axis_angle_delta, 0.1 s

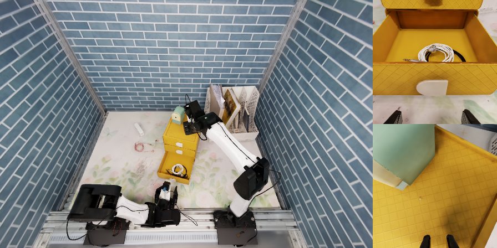R 386 -93 258, 56 17 -81, 29 -96 0, 16. L 145 15 50, 89 -24 -38, -26 -97 0, 58. Camera -117 -51 891, 64 -2 -77, -1 -100 2

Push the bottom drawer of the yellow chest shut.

right position: 0.0 0.0 0.0; rotation: -0.53 0.84 0.10 0.1; gripper: 1.5
left position: 1.1 -0.4 -0.4; rotation: -0.43 -0.01 -0.90 0.1; gripper: 5.8
